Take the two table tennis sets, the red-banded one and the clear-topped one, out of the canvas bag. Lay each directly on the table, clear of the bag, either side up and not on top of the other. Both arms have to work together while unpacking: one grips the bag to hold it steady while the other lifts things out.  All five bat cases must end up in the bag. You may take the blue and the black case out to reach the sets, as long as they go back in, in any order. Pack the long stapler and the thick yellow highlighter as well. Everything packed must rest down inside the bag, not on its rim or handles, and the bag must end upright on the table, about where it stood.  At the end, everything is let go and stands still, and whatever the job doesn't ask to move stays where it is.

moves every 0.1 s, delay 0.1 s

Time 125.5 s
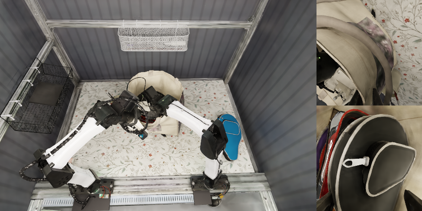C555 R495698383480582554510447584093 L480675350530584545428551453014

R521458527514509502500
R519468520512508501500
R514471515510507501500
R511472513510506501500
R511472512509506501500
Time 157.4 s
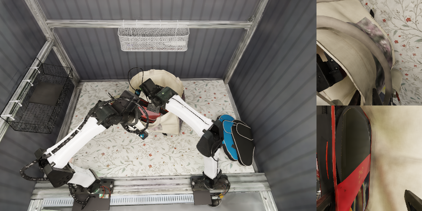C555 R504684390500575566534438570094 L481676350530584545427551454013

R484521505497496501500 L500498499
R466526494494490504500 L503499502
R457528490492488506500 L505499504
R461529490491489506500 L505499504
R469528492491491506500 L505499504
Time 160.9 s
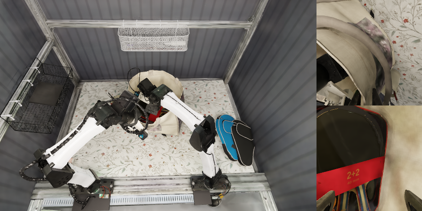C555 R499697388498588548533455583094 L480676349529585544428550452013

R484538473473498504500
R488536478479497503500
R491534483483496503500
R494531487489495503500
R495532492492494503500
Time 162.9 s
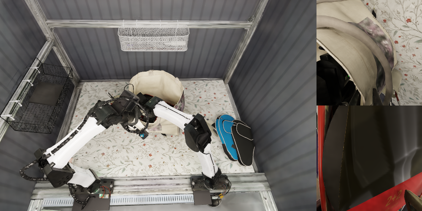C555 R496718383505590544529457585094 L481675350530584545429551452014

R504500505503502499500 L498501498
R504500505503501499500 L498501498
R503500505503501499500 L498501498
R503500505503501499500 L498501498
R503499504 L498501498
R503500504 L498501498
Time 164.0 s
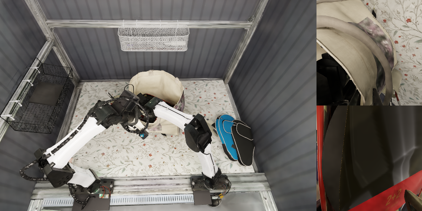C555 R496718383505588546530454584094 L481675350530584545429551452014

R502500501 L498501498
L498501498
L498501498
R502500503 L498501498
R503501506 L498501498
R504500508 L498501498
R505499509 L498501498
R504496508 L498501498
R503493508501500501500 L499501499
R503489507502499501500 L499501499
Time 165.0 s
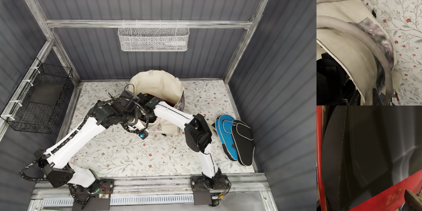C555 R497718384506588547530454583094 L481675350530584545428551453014

R502485507503499502500 L499501499
R502481506504498502500 L499501499
R502477505505498502500
R501473505506497503500 L498501499
R501468505506497503500 L498501499
R501469505506497503500
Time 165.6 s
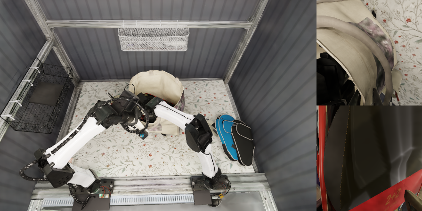C555 R497718384505588548528453584094 L481675350530584545428551453014

R501470505506498503500
R501471505506499504500
R501471505506499504500
R501471505506499504500
R501472505506499504500
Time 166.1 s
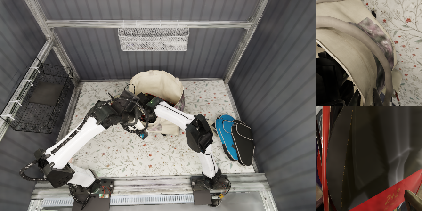C555 R497717384505588548527453584094 L481675350530584545428551453014

R501474505505500503500
R501481505504500502500
R500490506503501501500
R500494506
R500496506
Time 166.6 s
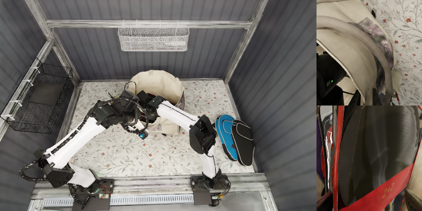C555 R497711384501586550527451583094 L481675350530584545428551453014

R500497505
R500498505
R500499505
R500499505
R500500505
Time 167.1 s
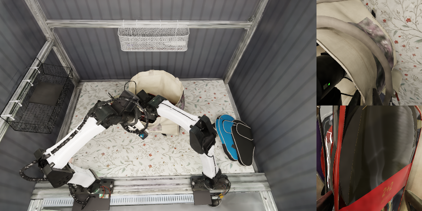C555 R497710384501586551527451583094 L481675350530584545428551453014

R500500504
R500500504
R500500504
R500501504
R500501504
R500501503
R501502503
R501502502
R501502502
R501502502
R501502502
R501502502
R501502502
R502498503
R502494505501500500500
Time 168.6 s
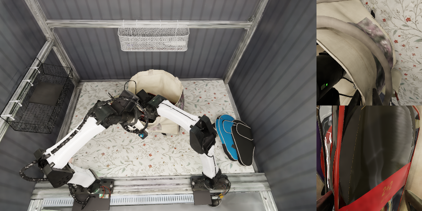C555 R497710384501586552527450582094 L480675351530584545428551453013

R503490506502500500500
R504488506502499500500
R506487505 L502499499
R506484505502499500500 L503498499
R507481505503498501500 L503498499
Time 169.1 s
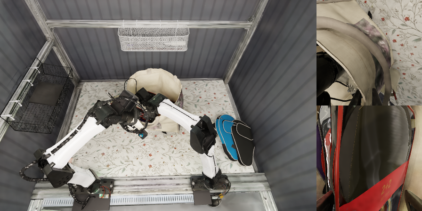C555 R496706386499585553528449582094 L479676351529584545429550451013

R507480506503498501500 L503498499
R507477507504498501500 L503498499
R508473508505498502500 L503498499
R509471509505498503500 L503498499
R509469509506497503500 L503498498
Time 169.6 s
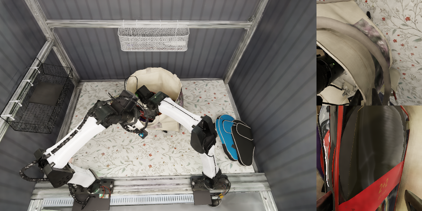C555 R497703388499584555526448581094 L480676351529584546429551451012

R509469511507497503500 L503498498
R508469511507497504500 L502499497
R508471513507497504500 L502499496
R508471515508497504500 L501499496
R507475514507498503500 L501499496
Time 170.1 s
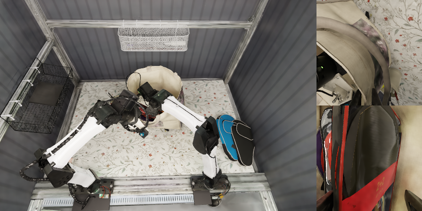C555 R498698389496582557525446580094 L480675352530583546430552451012

R507479513507499503500 L500499495
R507483512506499502500 L500498495
R507487512505500502500 L500497495
R506490511505500502500 L500497495
R506492511504500501500 L500496494
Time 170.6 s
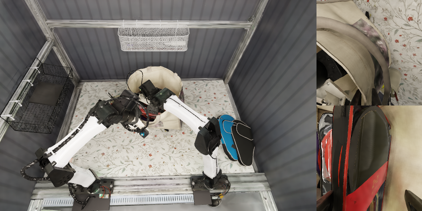C555 R498694390493580559524444579094 L481676352529584546430551451012

R506493510504500501500 L500496495
R506494510504500501500 L500496495
R506494510504501501500 L500496494
R506495510503501501500 L500496494
R506495510503501501500 L500496495
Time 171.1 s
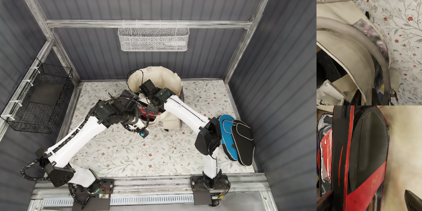C555 R498693390492580560524443579094 L480676352529584546430551451012

R506496510503501501500 L500496495
R506496510503501501500 L500496495
R506496510503501501500 L500496495
R506496510503501501500 L500496495
R506496510503501501500 L500496495
R506496510503501501500 L500496495
R506496510503501501500 L500496495
R506493511504500501500 L500498495
R507490513504500501500 L500499495
R508488514505500501500 L500501495
R508486515505500501500 L500502494
R509487514505500501500 L500500493
R509488514504500500500 L500499492
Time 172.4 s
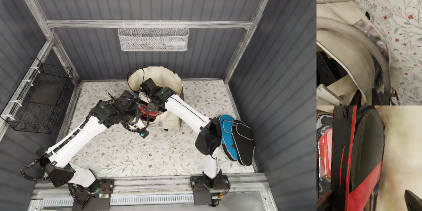C555 R499690392491578562525442577094 L480677353528584547429551452012

R508492512503500500500 L500499492
R508494512 L500499492
R507499511502500499500 L500499492499503499490
R506504509 L500499492498503499490
R504509507 L500499492499503499490
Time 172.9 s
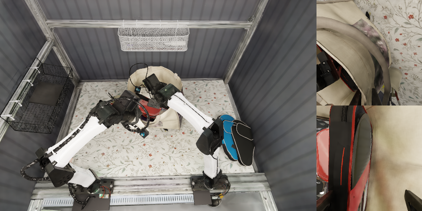C555 R501683395490575566527439574094 L480677353528584547429551452012

R502513505498499497500 L500499492499502499490
R500516503497499496500 L500499492499503499490
R499518501497498496500 L500499492499503499490
R498523499495497496500 L500499492498502499490
R496527496493496496500 L500499492
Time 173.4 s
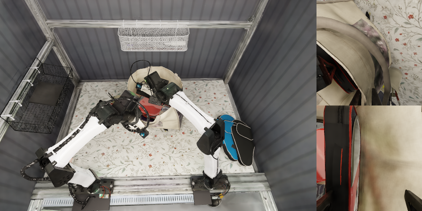C555 R503679398491570571529434569094 L480677353528584547429551452012

R494530494491495497500 L500499492
R492533491490494496500 L500499492
R491535489489494496500 L500499492
R490536488488493496500 L500499492
R489538487487492497500 L500499492
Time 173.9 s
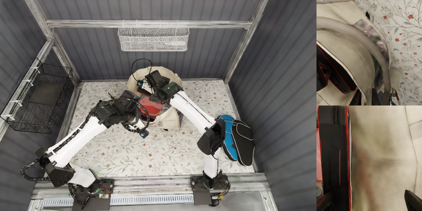C555 R504676400494567574531431565094 L480677353528584547429551452012

R489538486487492497500 L500499492
R489537486487493497500 L500499492
R500500500500500500500 L500500500500500500490
hold
hold
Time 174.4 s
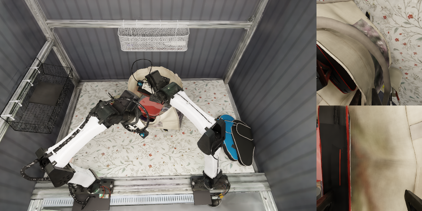C555 R505676400495566575531430564094 L480677353528584547428551452012

R497505497498498500500
R494509494496496500500
R492512491494495500500
R491512491494495500500
R491512491494495500500
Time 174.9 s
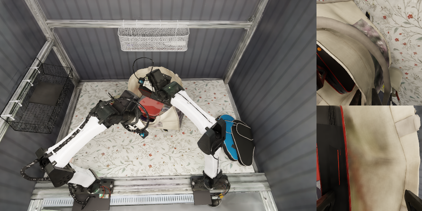C555 R506674403497563578533427560094 L480677353528584547428551453012

R491513491493495501500
R492514492492494501500
R492515493492494501500
R494514494492495500500
R495515495491496500500
R496515495491497500500
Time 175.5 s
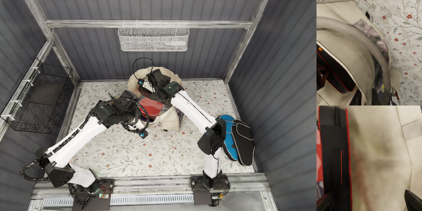C555 R505675401493566575532431564094 L480677352528584546428550453012

R496516495491498501493
R495516494491498501493
R495516494491499502490
R495516494491500503493
R495516495490501503488
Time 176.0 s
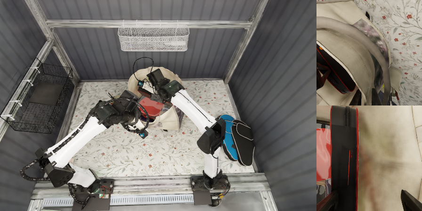C555 R504678399489571569530436571083 L480677352528584546428550453012

R495515495490501504492
R495515495489501504486
R495514494489501505489
R495514493488501505482
R495513493488501506487
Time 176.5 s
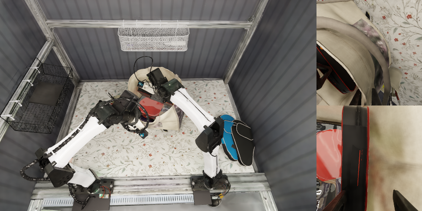C555 R503681397486578561532445577060 L480677352528584546428550453012

R495512493487501506481
R495512493487501506487
R494512493487501506481
R494511493487502506488
R494511493488502506482
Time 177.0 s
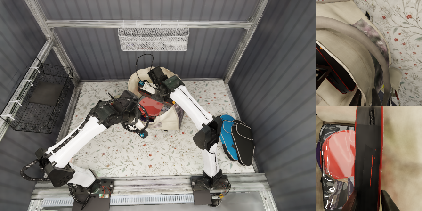C555 R502684394481584550535458584030 L480677352528584546428550452012

R494512493487502506487
R494514492487501506485
R494516491486501505491
R495516492488501504500
R496516494490501502500
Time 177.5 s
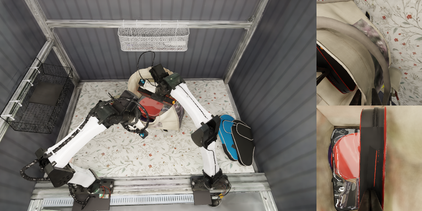C555 R501684393475587542538469587003 L480677352528584546428550452012

R497515495492501500500
R498514497494501499500
R499513498495502499500
R499513498495502499500
R499512499495502499500
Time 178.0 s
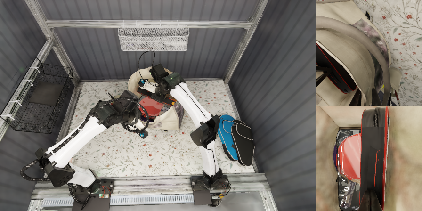C555 R500685392473589538538473589003 L480677352528584546428550452012

R499511500496501499500
R500509500497501498500
R502508500
R502508500
R502508500
